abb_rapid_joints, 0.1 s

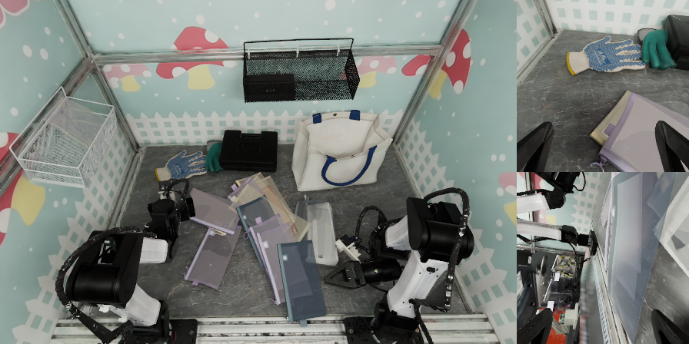R joints -12 109 28 -64 -70 -69, 126 -171 67, -8 97 -21, 25 -18 -95, 92. L joints -4 89 22 46 -13 -4, 390 319 99, 92 17 -36, 18 -98 0, 92. Camera -150 27 886, 64 0 -77, -1 -100 -1
T_ROB_R: MoveAbsJ [-12.3,108.6,28.5,-63.9,-69.5,-69.2], vmax, fine, tool0;
T_ROB_R: g_MoveTo 91.8;
T_ROB_L: MoveAbsJ [-4.4,88.7,21.6,46.1,-12.7,-4.2], vmax, fine, tool0;
T_ROB_L: g_MoveTo 91.8;

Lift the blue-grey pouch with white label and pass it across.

T_ROB_R: MoveAbsJ [-2.5,98.3,21.3,-36.6,-76.9,-38.8], vmax, fine, tool0;
